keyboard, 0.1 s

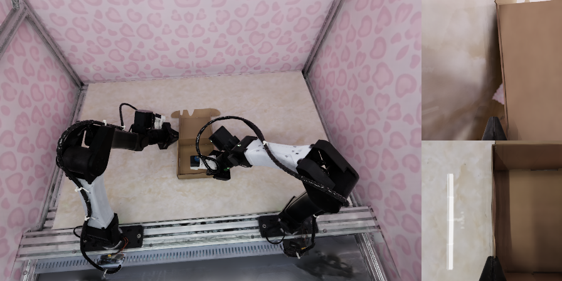R -7 804 326, -50 87 -2, -6 -1 100, 1. L -132 831 508, 75 55 36, 49 -83 26, 0. Camera 857, 0 86 50, 100 0 0

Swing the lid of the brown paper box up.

R> x1 L> a1 r8 w5
